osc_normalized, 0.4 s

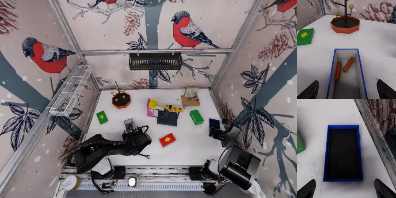R 259 -454 48, 63 -19 -75, -29 -96 0, 89. L 261 179 86, 86 33 -38, 36 -93 0, 87. Camera -121 34 899, 64 2 -77, 1 -100 -2

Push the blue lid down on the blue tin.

[0.038, 0.022, -0.191, 0.068, 0.082, 0.021, -1.00, 0.000, 0.000, 0.000, 0.000, 0.000, 0.000, -0.94]
